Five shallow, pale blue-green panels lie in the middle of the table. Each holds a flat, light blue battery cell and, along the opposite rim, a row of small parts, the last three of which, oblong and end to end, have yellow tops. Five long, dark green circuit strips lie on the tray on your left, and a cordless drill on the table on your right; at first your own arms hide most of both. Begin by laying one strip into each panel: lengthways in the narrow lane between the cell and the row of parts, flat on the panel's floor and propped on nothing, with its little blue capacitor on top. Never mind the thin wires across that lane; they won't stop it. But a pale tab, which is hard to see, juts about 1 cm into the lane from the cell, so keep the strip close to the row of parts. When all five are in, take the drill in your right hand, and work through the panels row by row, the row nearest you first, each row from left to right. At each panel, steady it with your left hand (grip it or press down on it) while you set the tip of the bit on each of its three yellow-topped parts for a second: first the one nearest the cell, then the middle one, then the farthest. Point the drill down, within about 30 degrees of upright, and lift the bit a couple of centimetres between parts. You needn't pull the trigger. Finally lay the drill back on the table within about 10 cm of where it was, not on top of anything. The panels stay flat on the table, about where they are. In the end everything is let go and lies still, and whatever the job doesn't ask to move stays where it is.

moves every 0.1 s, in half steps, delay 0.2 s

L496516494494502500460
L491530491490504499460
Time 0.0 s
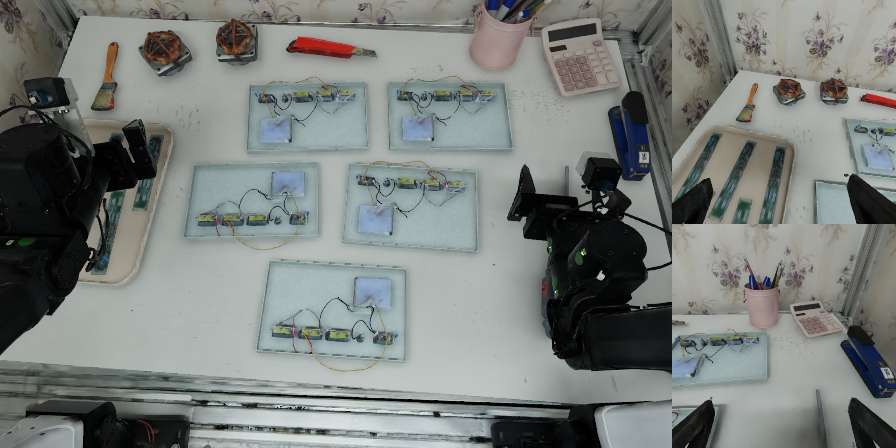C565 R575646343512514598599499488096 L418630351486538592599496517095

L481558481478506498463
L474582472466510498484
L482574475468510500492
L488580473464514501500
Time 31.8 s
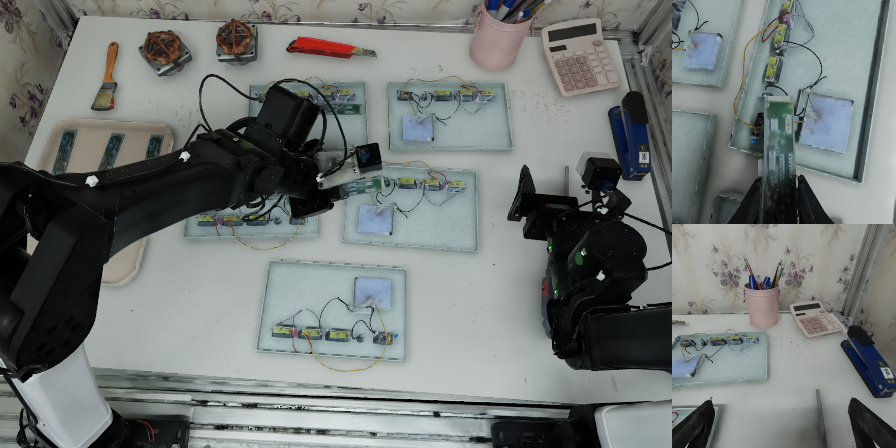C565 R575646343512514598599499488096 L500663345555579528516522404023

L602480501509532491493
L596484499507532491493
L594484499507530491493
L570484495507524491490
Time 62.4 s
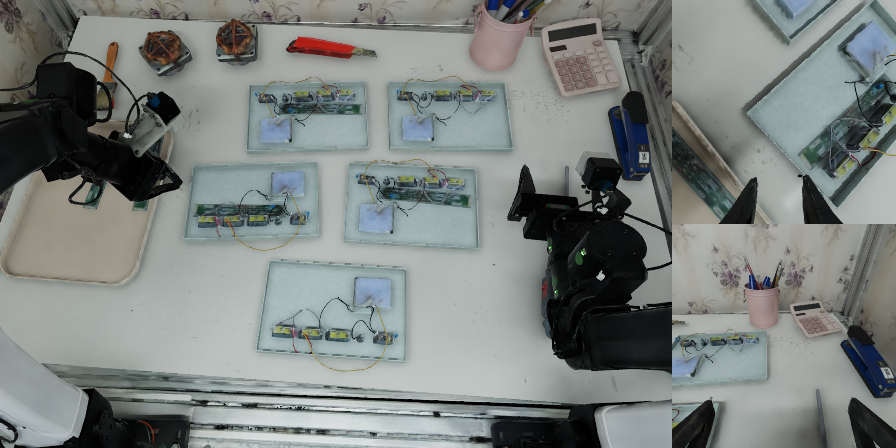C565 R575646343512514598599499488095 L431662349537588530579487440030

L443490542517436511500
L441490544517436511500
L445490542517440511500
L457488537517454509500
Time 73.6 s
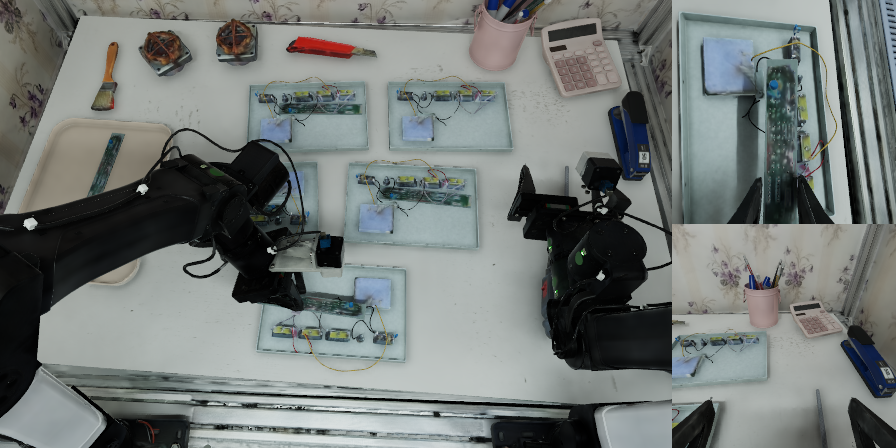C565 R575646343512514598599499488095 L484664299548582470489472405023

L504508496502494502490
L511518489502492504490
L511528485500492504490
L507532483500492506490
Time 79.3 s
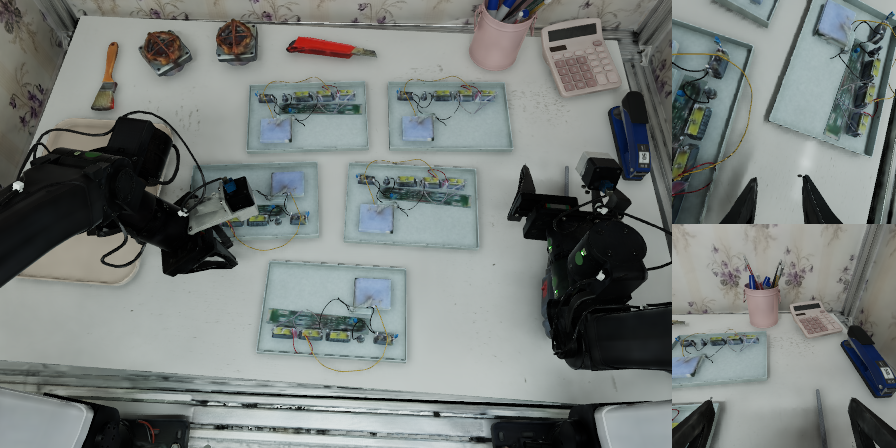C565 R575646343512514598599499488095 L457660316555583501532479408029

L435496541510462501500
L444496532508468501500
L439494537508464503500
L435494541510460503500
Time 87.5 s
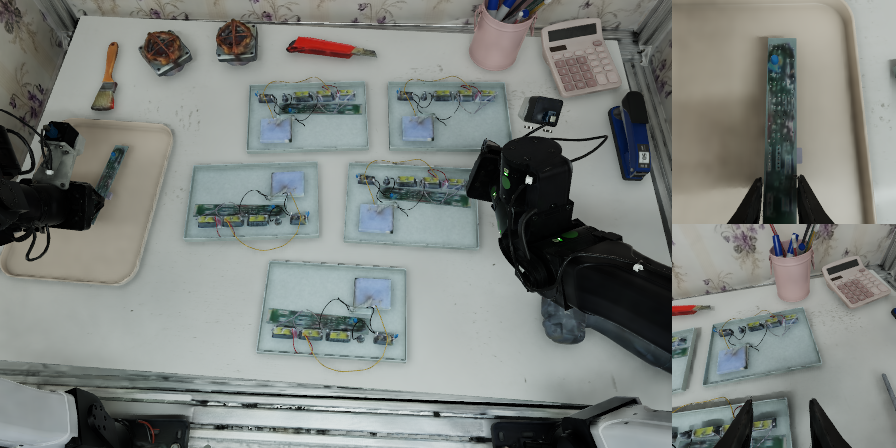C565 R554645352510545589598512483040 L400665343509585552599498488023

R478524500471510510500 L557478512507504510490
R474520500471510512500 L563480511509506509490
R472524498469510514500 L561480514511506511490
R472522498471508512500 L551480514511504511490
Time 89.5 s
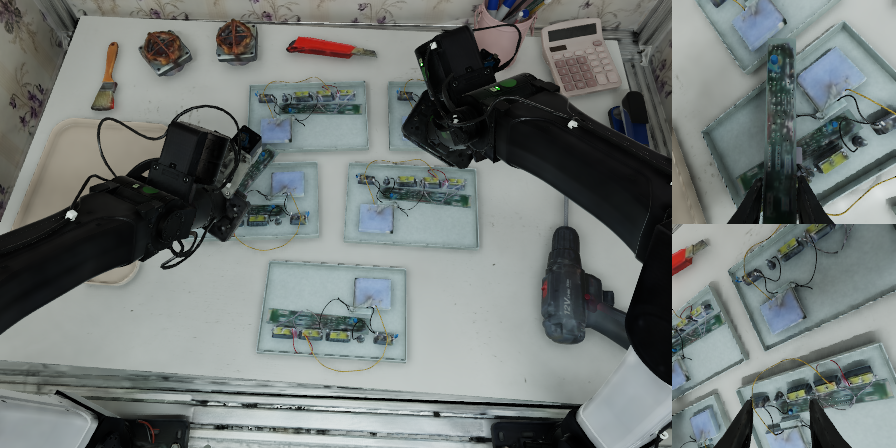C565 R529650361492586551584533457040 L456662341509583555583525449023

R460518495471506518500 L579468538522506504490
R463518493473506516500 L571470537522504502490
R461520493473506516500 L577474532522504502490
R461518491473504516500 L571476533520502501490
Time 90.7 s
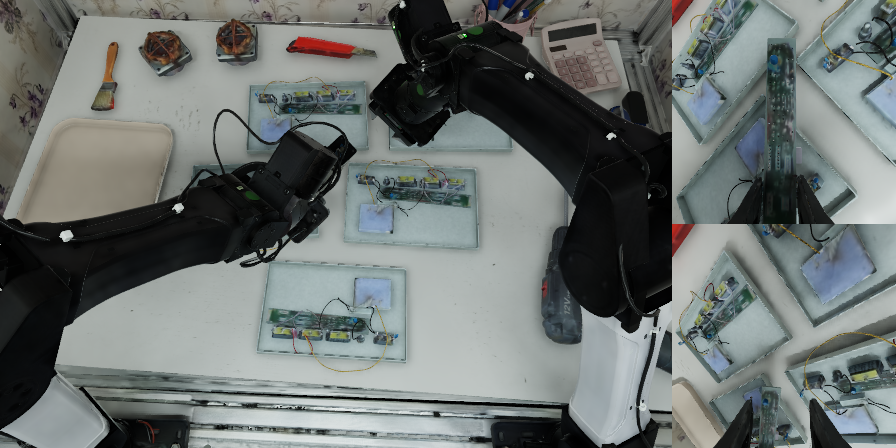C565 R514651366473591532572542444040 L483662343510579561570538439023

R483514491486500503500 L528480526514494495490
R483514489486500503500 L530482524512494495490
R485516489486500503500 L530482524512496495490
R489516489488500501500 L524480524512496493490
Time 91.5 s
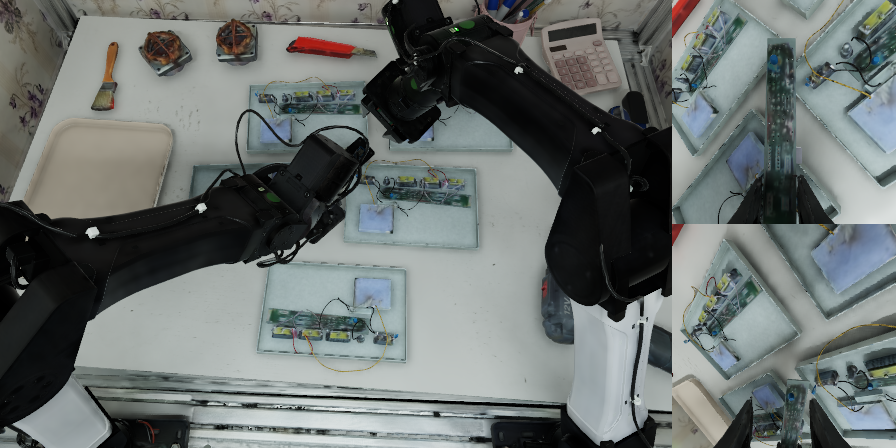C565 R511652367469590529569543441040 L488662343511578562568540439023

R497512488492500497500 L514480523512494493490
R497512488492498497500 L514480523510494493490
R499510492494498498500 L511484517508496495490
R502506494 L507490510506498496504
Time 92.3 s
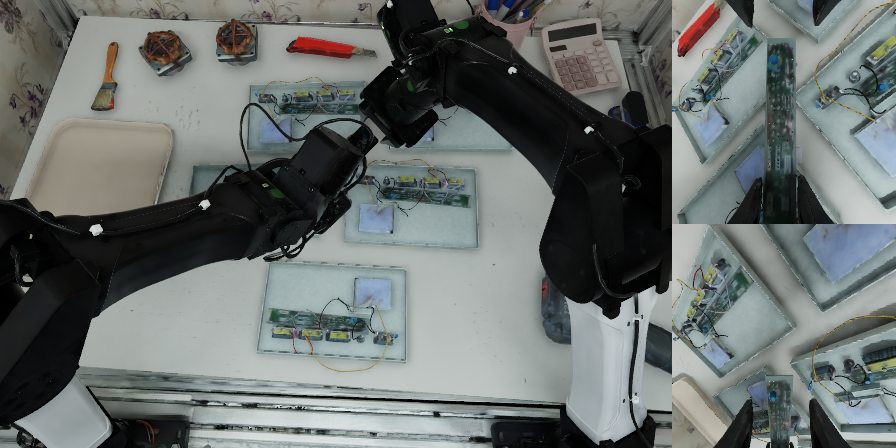C565 R510653365469592525569540440040 L490659347512574567571540443023

L496506496
L496506496
L496506496
L498506496
L496506496
L496506496
L498504496
L498504496
L498504498
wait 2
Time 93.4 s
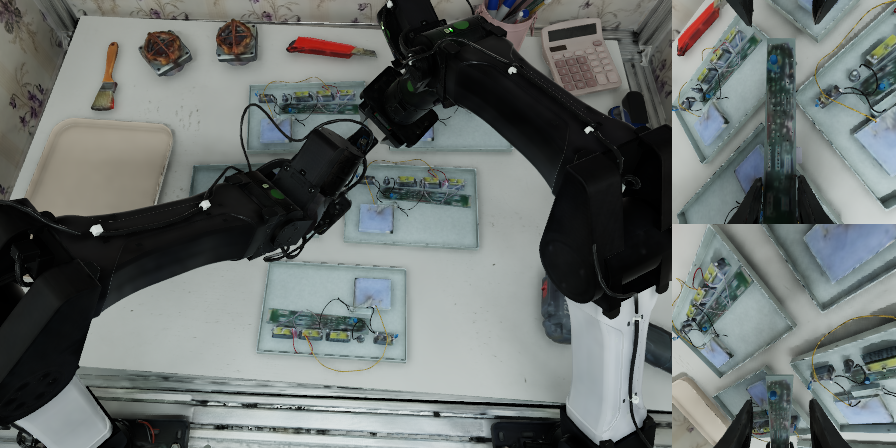C565 R510653365469592525570540440040 L490659347511574566571541443023

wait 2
R492510499
R482520497
R484520497
R480524497
R478528498500502502500
R478532500
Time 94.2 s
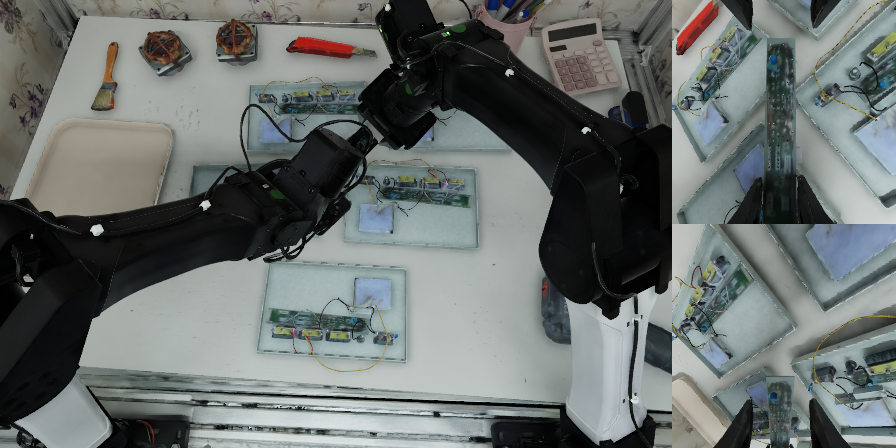C565 R509654365469592525570540441040 L490660347511574566571541443023

R482528499
R484524503
R486522503
R486526503
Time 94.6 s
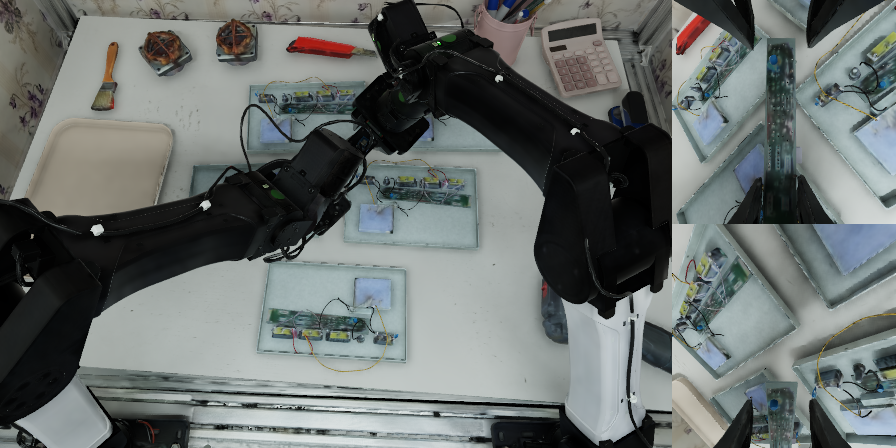C565 R507657365468591526570541441040 L490660347511574566571541443023

R486530501
R486528499
R488522497
R490516497
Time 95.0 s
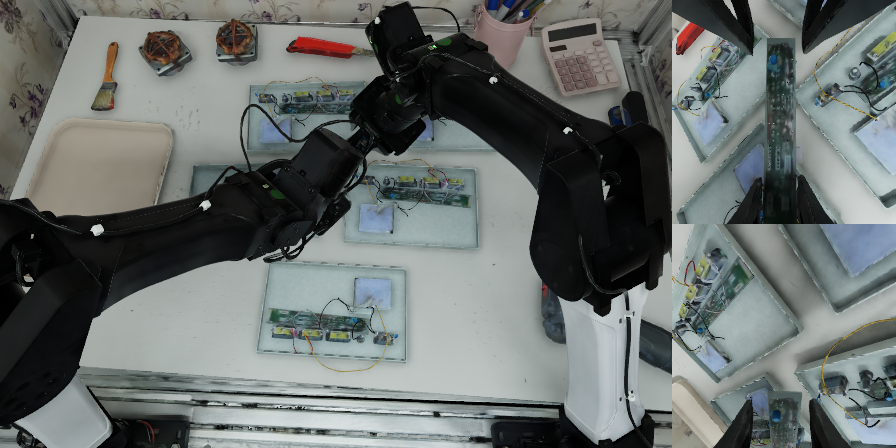C565 R506659366468591526569541441040 L490660347511574566571541443023

R492514497
R492514497
R492512497
R494512496
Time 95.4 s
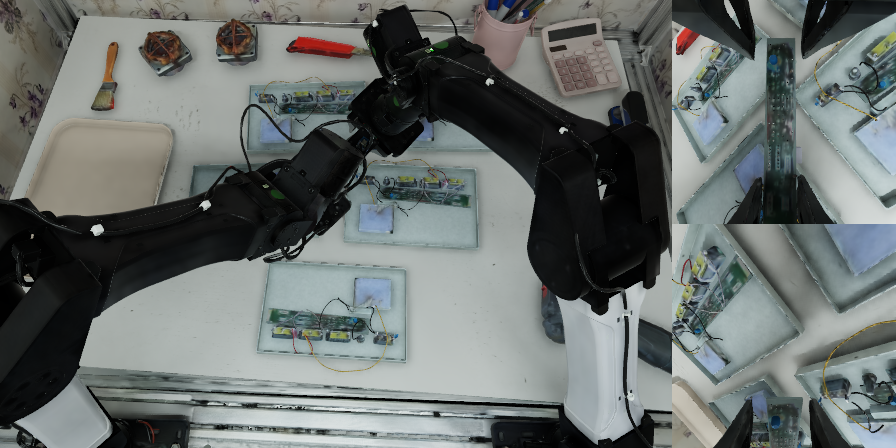C565 R506660366468591526569541441040 L490660347511574566571541443023

R498508498
hold
hold
hold
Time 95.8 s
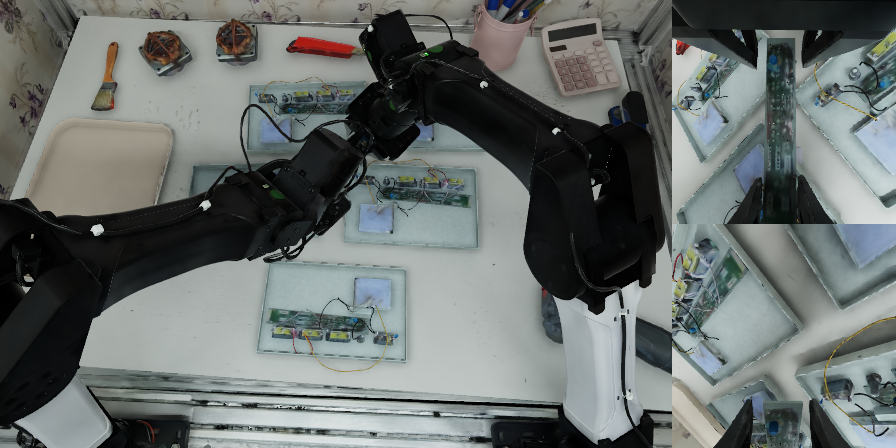C565 R505661365468591525569541440040 L490660347511574566571541443023

R502500502500502498476
R502500502500502498476
R502500502500502498487
R500498502500500500493
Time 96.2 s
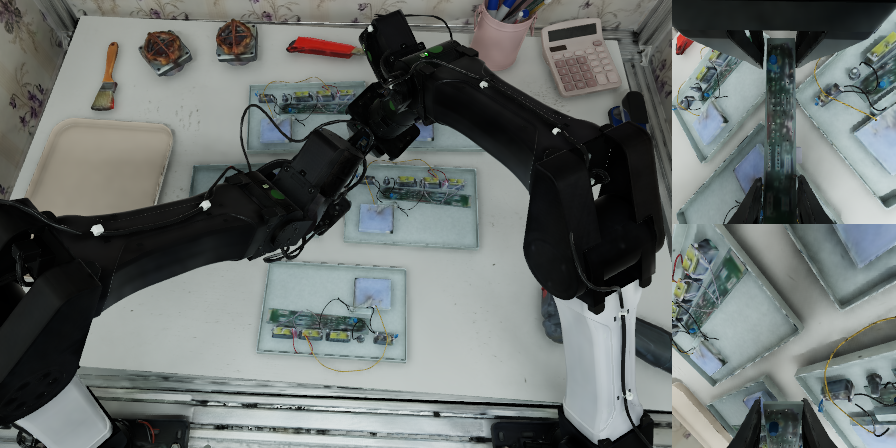C565 R505662365468591525569541440026 L490660347511574566571541443023

R500498502500500500493
R500498502500500500493
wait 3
R500496502
hold
R500496502
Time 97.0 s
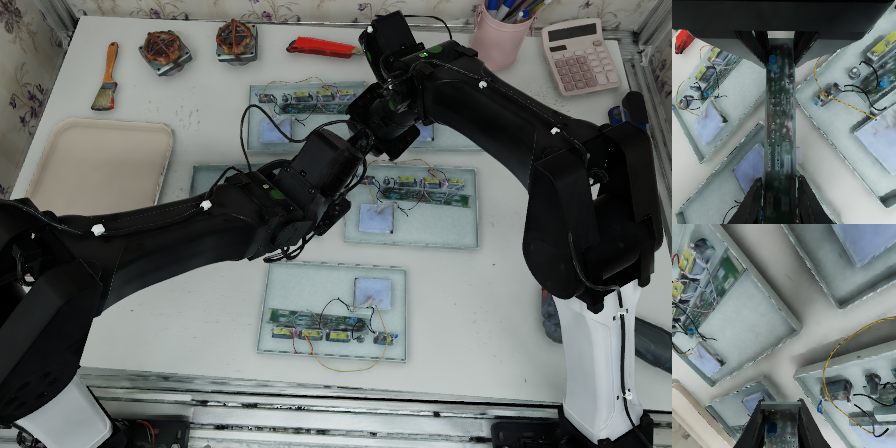C565 R505662365468592525569540440023 L490660347511574566571540443023

R500496502
R500496502
hold
R500496502
hold
L500498500500500500504
hold
L500498500500500500490
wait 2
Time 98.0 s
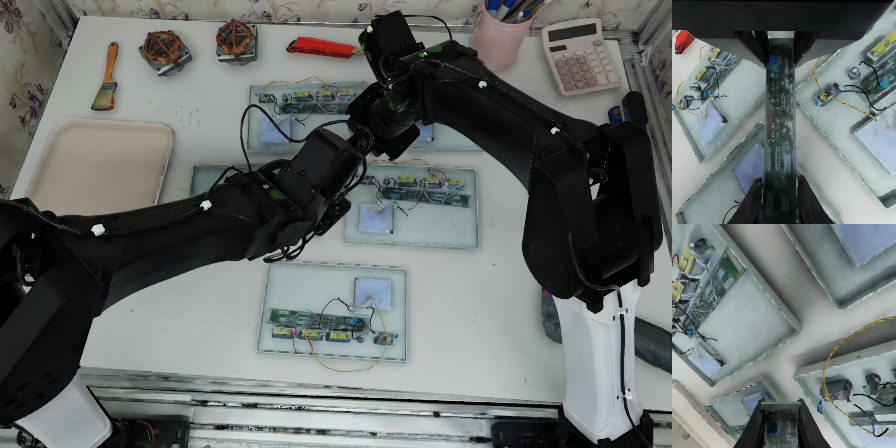C565 R505662365468592525569540440023 L490660347511574566571540443023

hold
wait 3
L500498500500500500517
L500498500500500500517
L500498500500500500513
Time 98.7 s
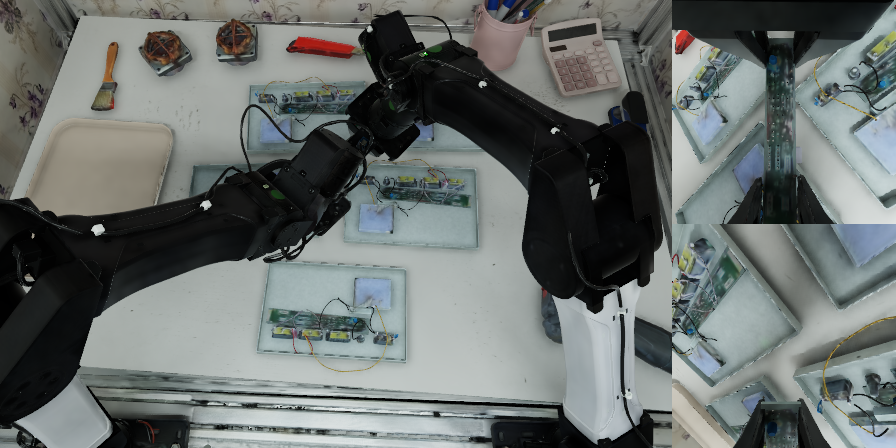C565 R505662365468592525569540440023 L490660347511574566571540443024

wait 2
L502496502
L491484491
L482474477
L475462454500506496500
L469456434499514492500
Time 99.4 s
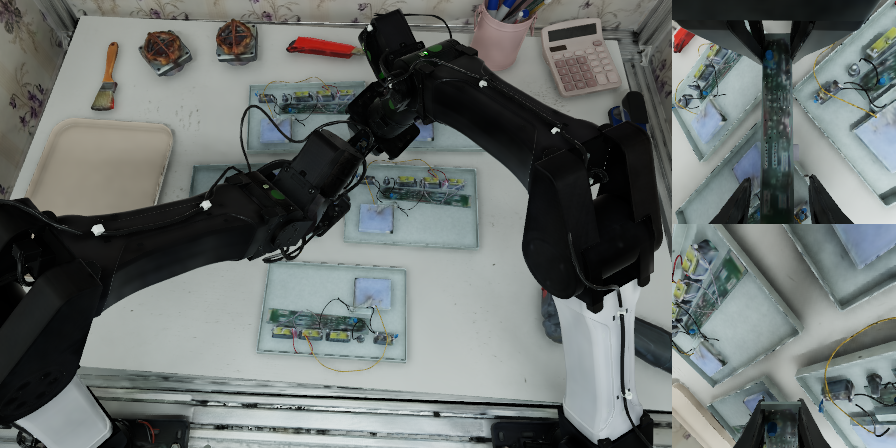C565 R504661366468591525569540440023 L489660346511575566571540442039

R517500507500506500490 L479468429497528488500
R533502514500512500490 L491484434493540484500
R558502522500522498490 L502498446491546485500
R580502530498530498490 L507502455491546483500
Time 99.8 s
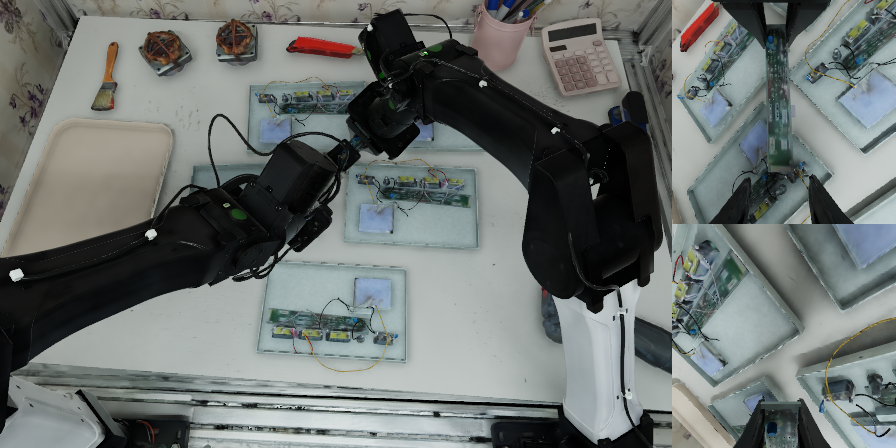C565 R505661366468591525568541439023 L485654336518575564568538437039

R574500525498528498490 L508498469495538484500
R574492527500532500490 L512494469495540482500
R574492525502536500490 L512492467493542480500
R561490518502530500490 L510492471495536482500
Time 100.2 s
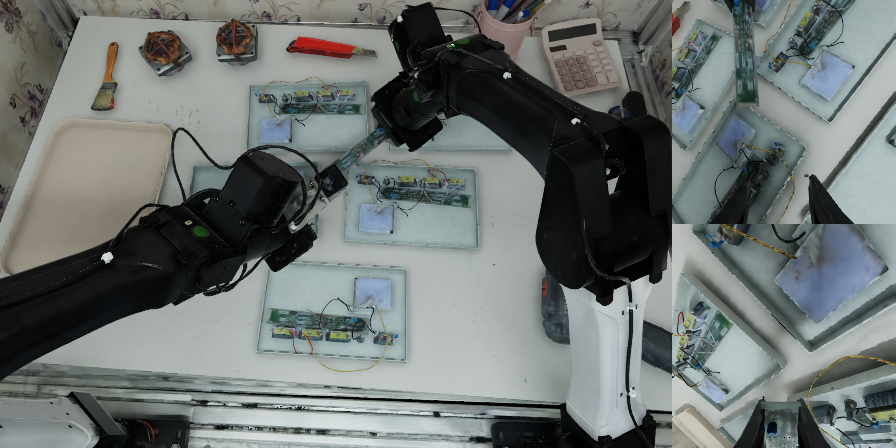C565 R516663372472592529559540430023 L484655329534577554556530423039

R566484521502534500490 L510492467493540482500
R572478529504540500490 L511494461491544483500
R560476524504534500490 L508494467491536487500
R566476527504536500490 L505498460489540487500
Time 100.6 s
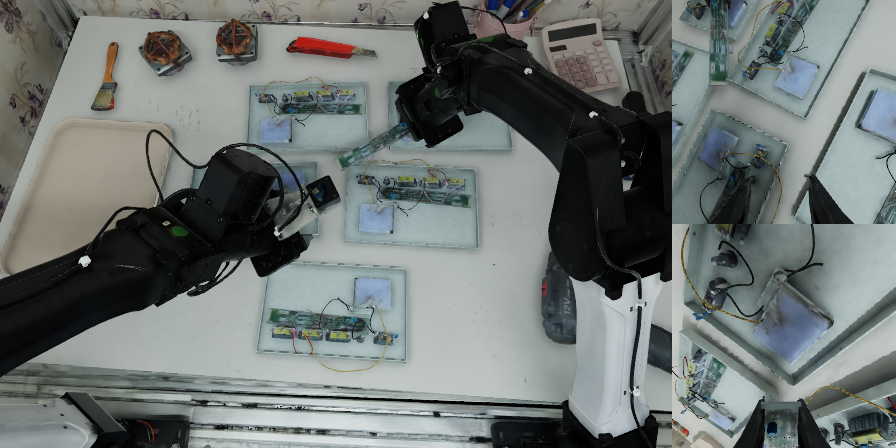C565 R526665375478592532547538420023 L485654325548576544543522413039

R570476531504538500490 L505500454487544487500
R556476526504532500490 L501500460489536487500
R564478529504534500490 L501502458485540487500
R572488529502538500504 L503506454483544487500
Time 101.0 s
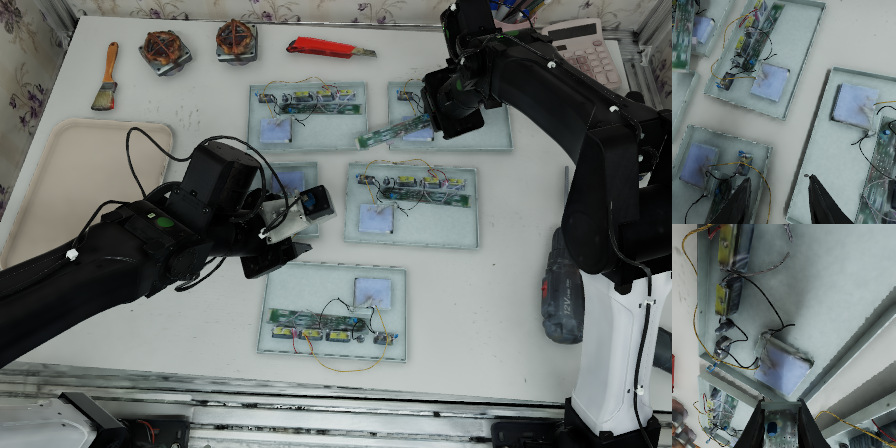C565 R536664380485592535532539413023 L485654321559575531529516406039

R562492524500534498490 L501506460485538489500
R570502525498536498493 L505508462483540489500
R574514523496536498493 L505508462483542489500
R567526515492532497493 L504506468485536489500
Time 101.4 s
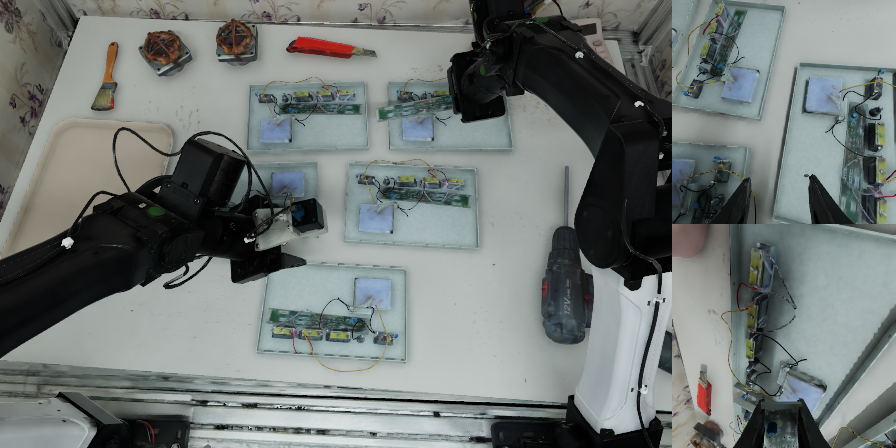C565 R546660385490591541515542411023 L484655315566574515512509401039

R569532515490530497490 L502512466483538491500
R569530515492528497490 L501514464483538491500
R565526515492526499490 L502514470481536491500
R549524506492520499490 L498508472485526491500
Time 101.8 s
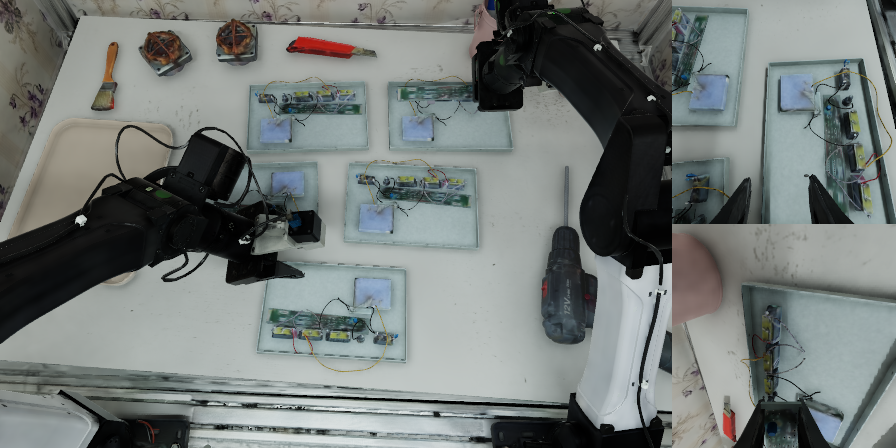C565 R556661390497590543501543410023 L484658312568573499495503400039

R526520498492512499490 L498512470483530491500
R509520491492506497490 L498516470481532491500
R499518488492502497490 L498520474479532491500
R499518490492500497490 L494518472479528493500
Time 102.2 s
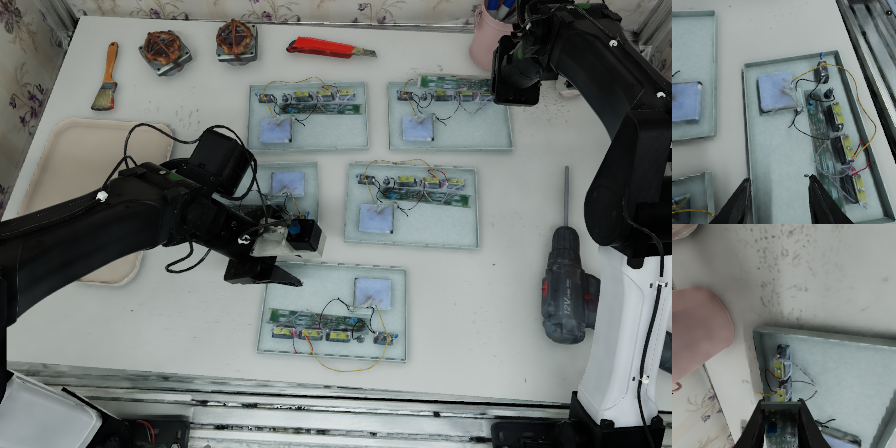C565 R564662393501590543491543410023 L484660309568572485480498402039

R497518490492500497490 L494512470481524493500
R497518490494500496490 L496508472483520493500
R497516490494500498490 L496508474483518493500
R497512492 L494510476482516495500
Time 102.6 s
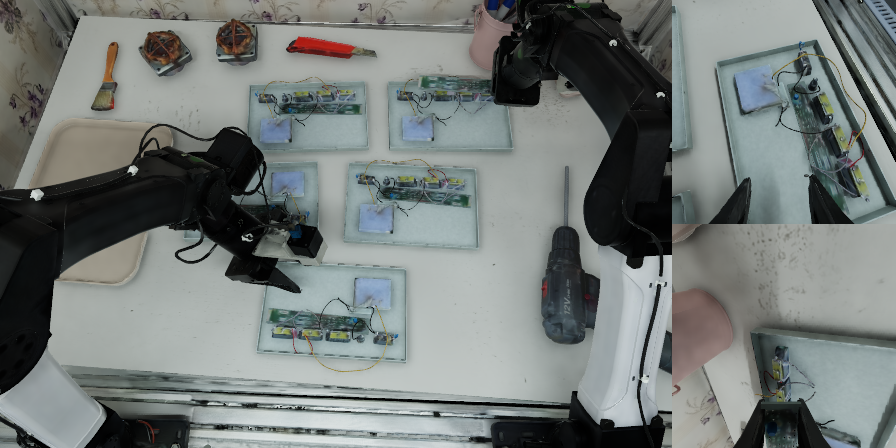C565 R565662393502591542491542410023 L484664308565571472467493406039

R498510494 L494510476482516495500
R500508496 L496504478484512495500
R500504498 L497498480486506495500
L497494484486502495500
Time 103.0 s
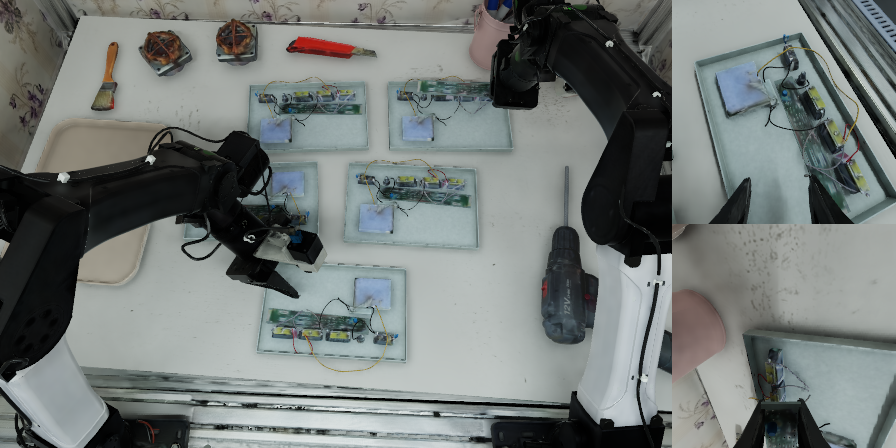C565 R565663392502592540491540409023 L483667306562570464458491410039

L499494486486500495500
L499494488486498495500
R500498500500500500504 L499494488486498497500
L499496490488498497500
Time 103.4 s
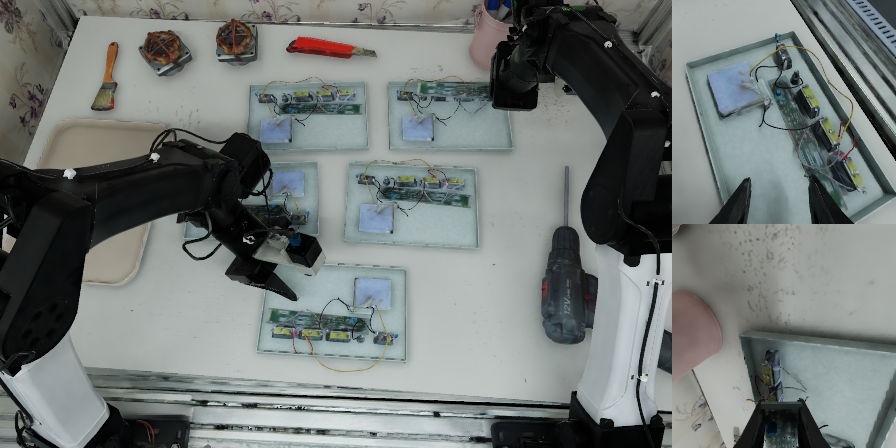C565 R565664392502592539491539409023 L483667305561569462456490411039

R498498500500500500490 L499496492492498499500
L500498496
hold
hold
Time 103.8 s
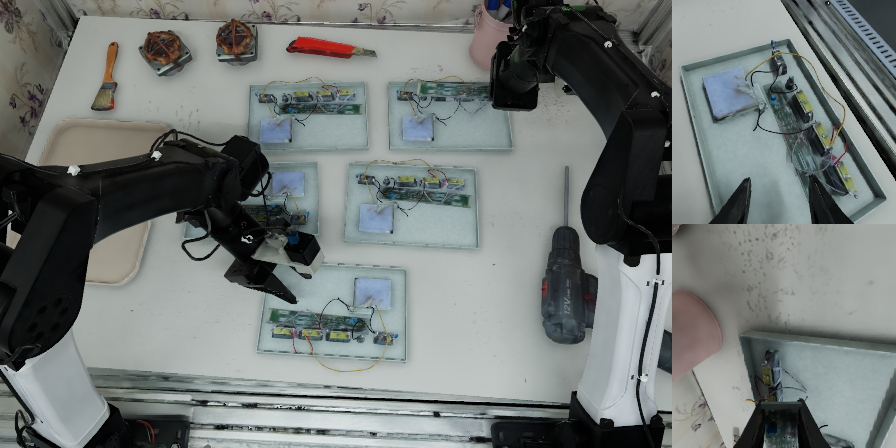C565 R564664392502592539491539408023 L483667304563566459456486411039

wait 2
R506508504502498500490
R510516505
R512526505
R514538503
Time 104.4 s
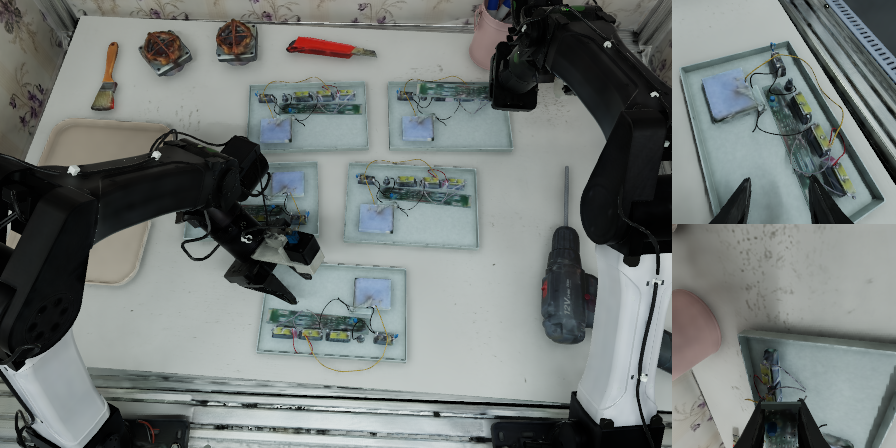C565 R564664392502592539491539408023 L483666304563566458456486411039

R512544501
R510544501
R510538503
R510532503
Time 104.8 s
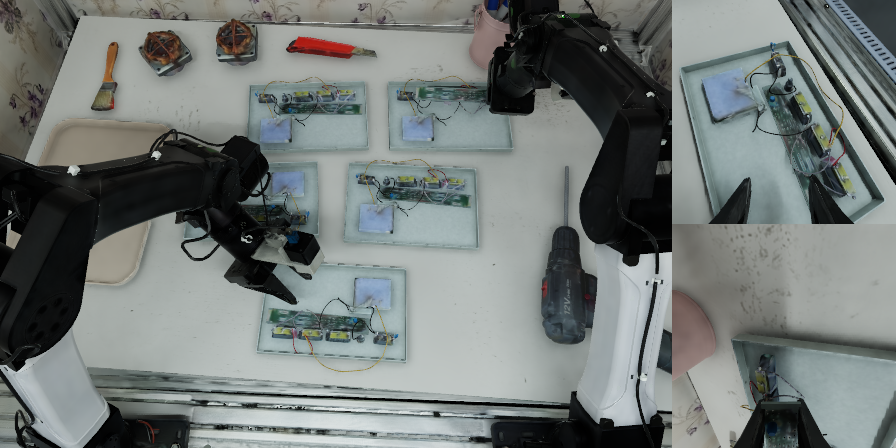C565 R564667392502592539492540409023 L483666304563566458456486411039

R510530503
R510526501
R510526503
R511526507500498500504
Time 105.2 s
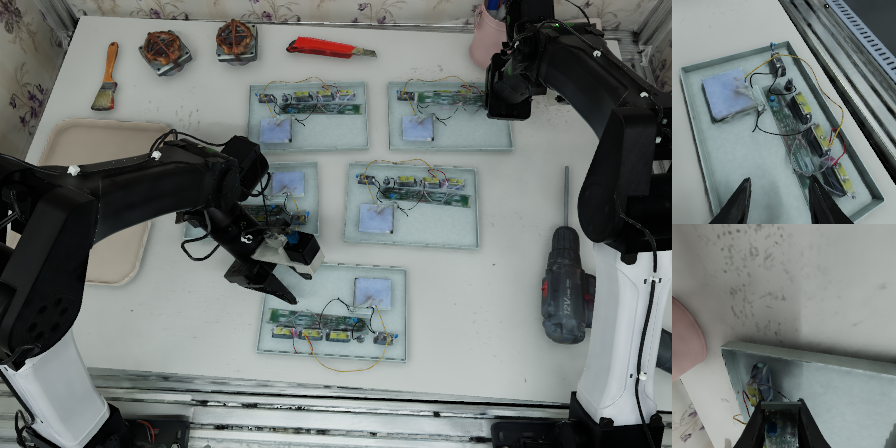C565 R564670392502592540492540409023 L483666304563566458456486411039

R510524505500498500490
R510518505500498500493
R509506507502498500493
R509502507502498502493
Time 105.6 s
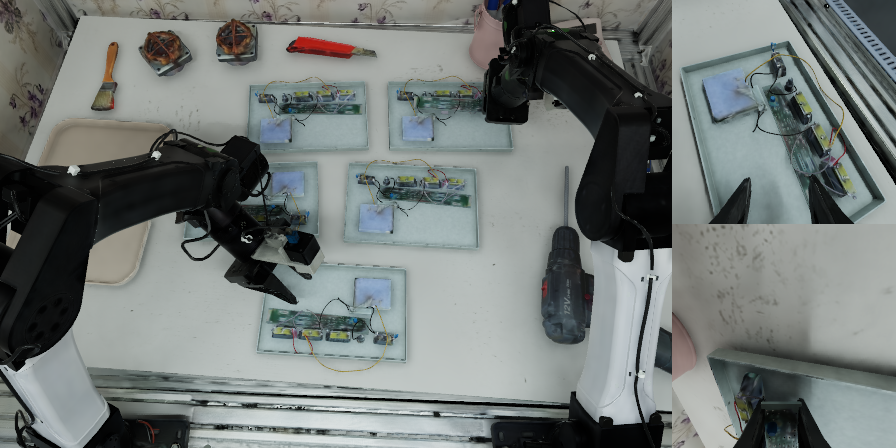C565 R564674392503592539492539408023 L483666304563566459456486411039

R509502507
R509502507
R507500508
R502500506
R498498506
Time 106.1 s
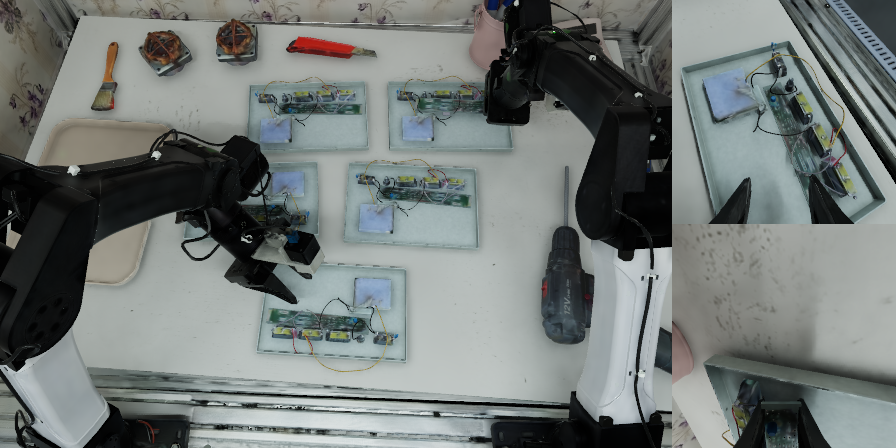C565 R565674392503592538492539408023 L483666304563566459456486411039

R498498504
hold
hold
hold
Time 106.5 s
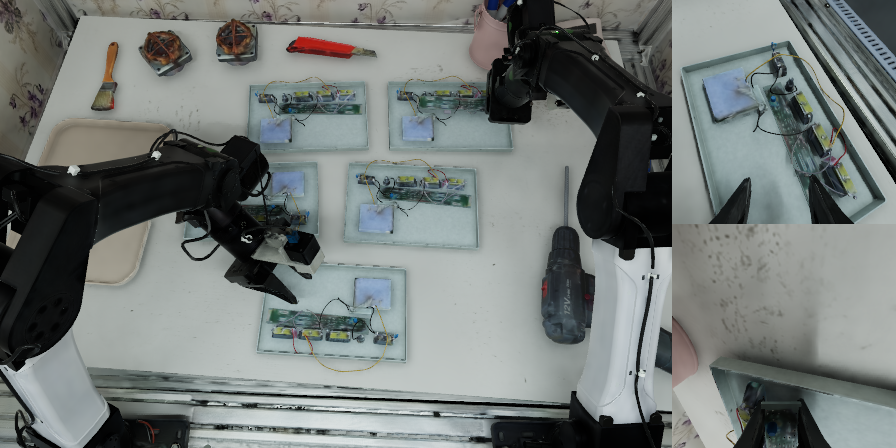C565 R566674393502592540492540408023 L483666304563566459456486411039

hold
R500500498500500498514
R500500498500500498507
hold
hold
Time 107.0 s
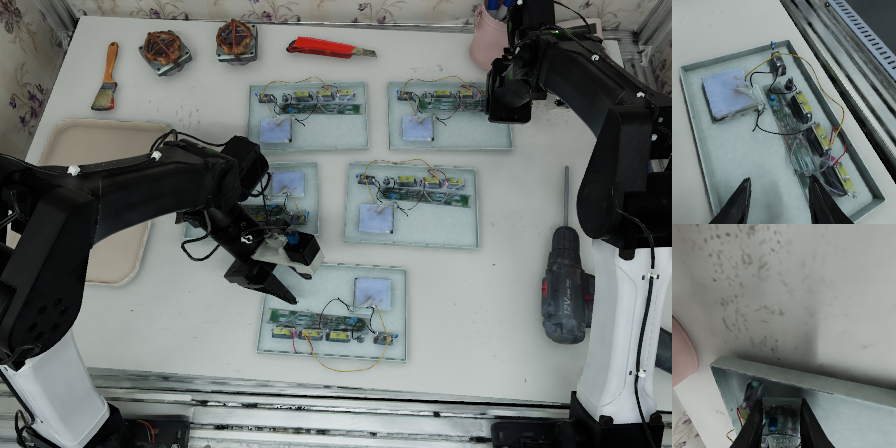C565 R566674393501592540492540409030 L483667304563566459456486411039

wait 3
R503490492
R503480488
R500458478
R500436468
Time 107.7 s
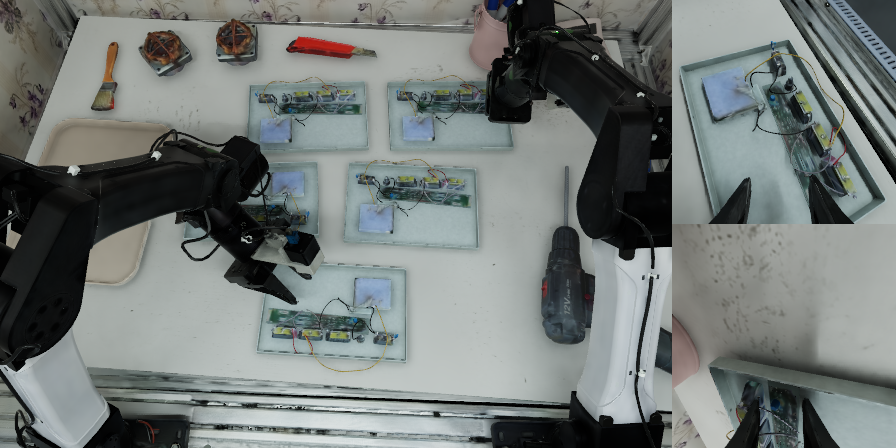C565 R566674393502592540493540409030 L483667304563566459456486411039

R503404460500496500500
R505376460502492500500
R508392447500476500500
R509422433494462500500
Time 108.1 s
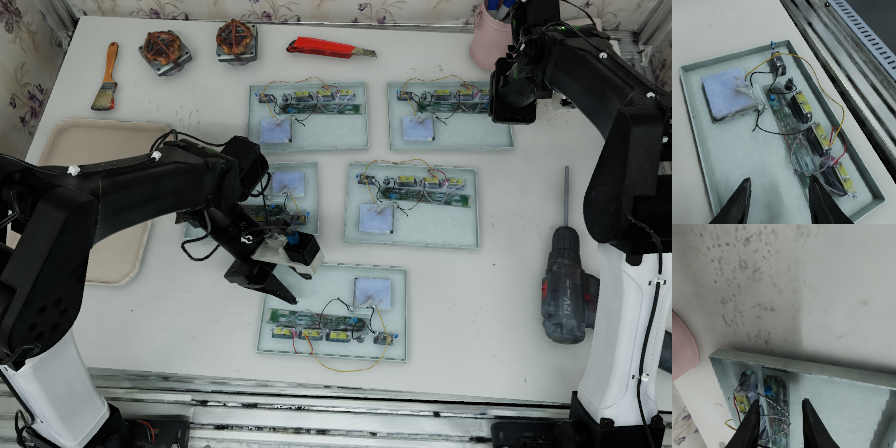C565 R566669390502592539493539408030 L483667304563566459456486411039

R510460423490450501500
R508482419488444501500
R500486424488440503500
R497478428492436503500
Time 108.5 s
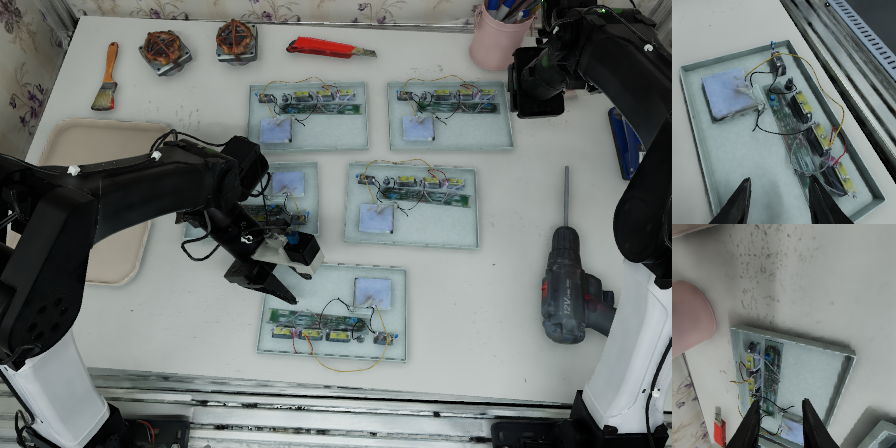C565 R569659382497593537508537408030 L483667304563566459456486411039

R495470434494436502500
R495470432496436502500
R495472434496436500500
R495476432494436500500
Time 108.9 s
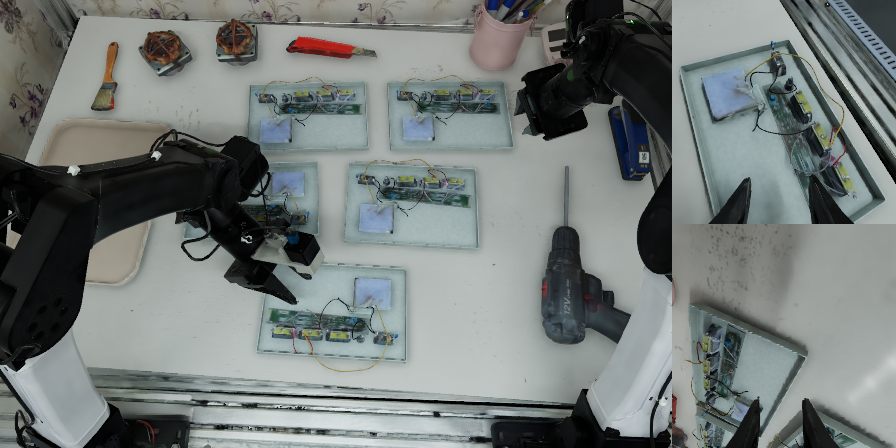C565 R571660372488595529534532411030 L483667304563566459456486411039

R495478432494436500500
R497478432494436500500
R497476430494436498500
R497476430494436498500
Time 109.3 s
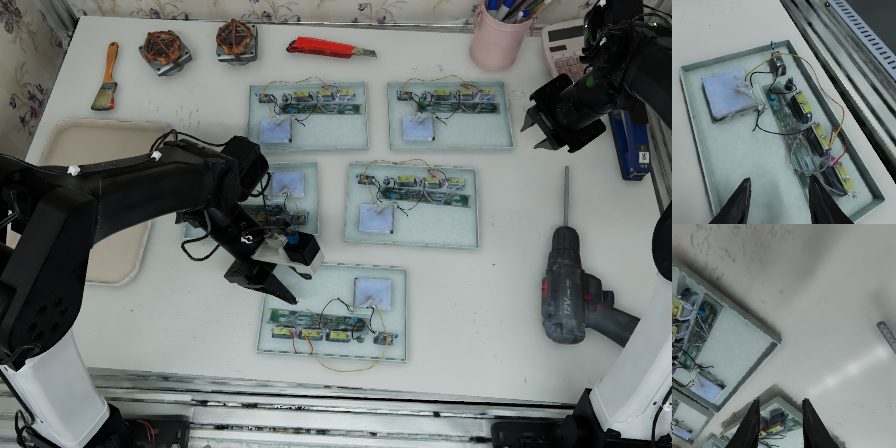C565 R573659365483596522559528424030 L483667304563566459456486411039

R497476430494436498500
R497476430496438500500
R499476430496438500500
R499476430496438498500
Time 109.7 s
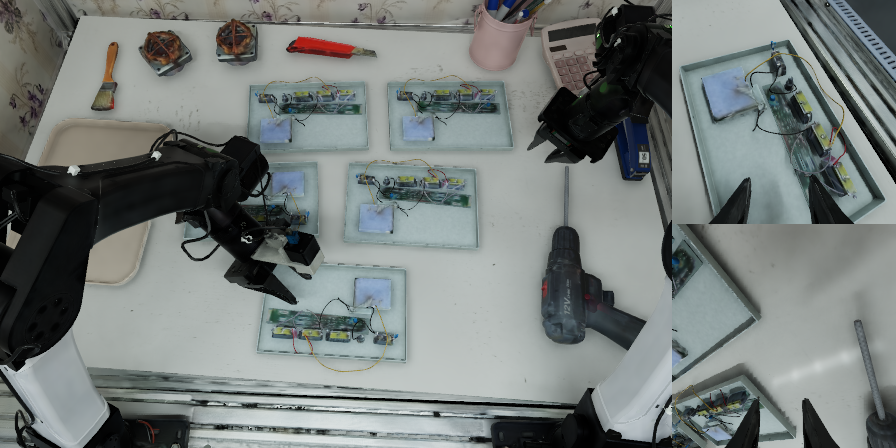C565 R575659357481597514579523444030 L483667304563566459456486411039

R497476432496438498500
R499478432496438496500
R501480430496438496500
R505480429498440496500
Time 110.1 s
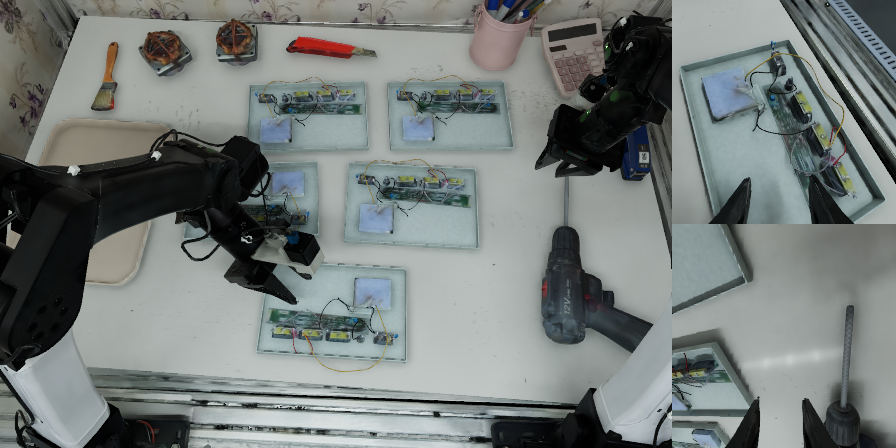C565 R577659350480598506593520469030 L483667304563566459456486411039

R505478429498440496500
R507478431500440496500
R505478433500440494500
R505482433500440494500
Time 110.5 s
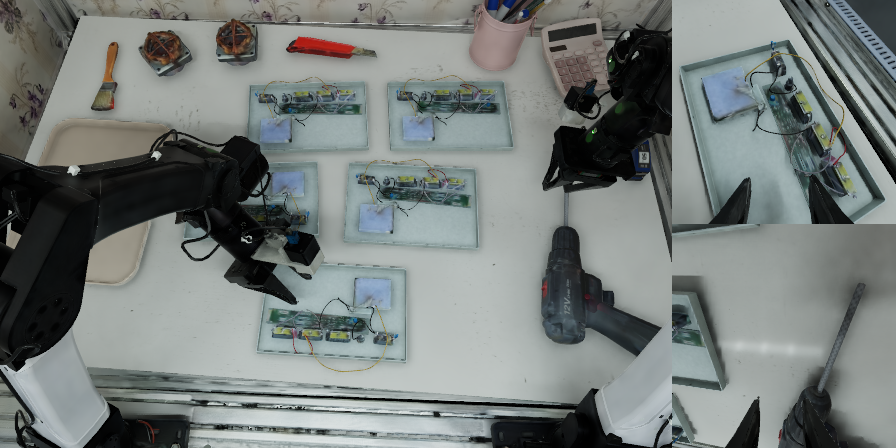C565 R578658342483599500599517496030 L483667304563566459456486411039

R505482431500440494500
R507484431500440496500
R507482431500440496500
R509482433502440496500
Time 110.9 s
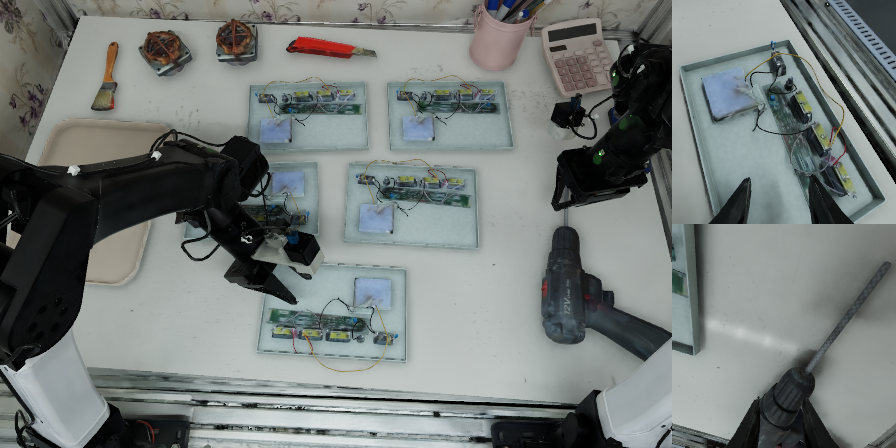C565 R580658334488599496596512525030 L483667304563566459456486411039

R507484433502440496500
R507486435504440496500
R507488437504440498500
R507488437506440498500
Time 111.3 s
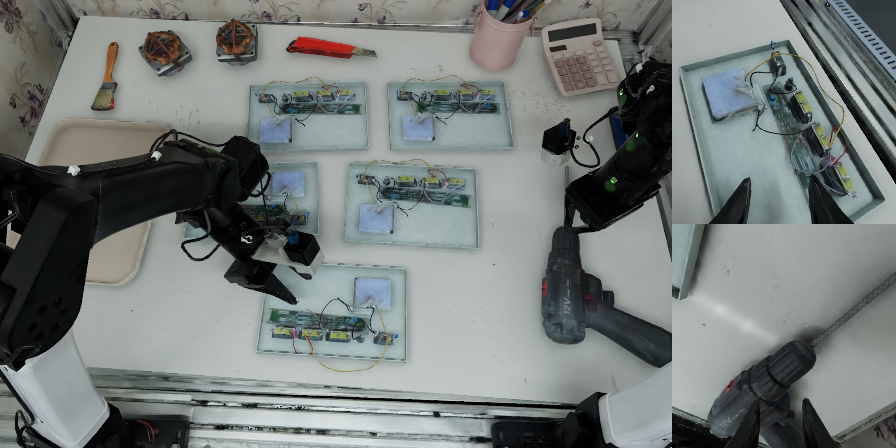C565 R582657325494600494585509551030 L483667304563566459456486411039

R509490437506440498500
R509490437506438498500
R509492437506440500500
R508496439506444500500
